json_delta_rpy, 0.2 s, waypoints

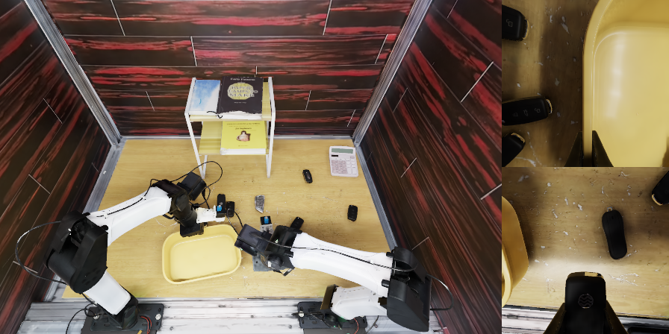R 136 -113 106, 25 3 -97, 8 -100 -1, 33. L 244 110 75, -3 -23 -97, -98 -19 8, 5. Camera -121 -53 891, 62 -1 -79, -1 -100 1

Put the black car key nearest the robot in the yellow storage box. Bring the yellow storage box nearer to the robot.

{"right": {"rotation": {"roll": -0.6, "pitch": 0.0, "yaw": 0.4}, "grip": 0.22}, "left": {"position": {"x": -5.9, "y": -22.6, "z": -19.1}, "rotation": {"roll": -2.0, "pitch": 0.4, "yaw": -5.4}, "grip": 0.00}}
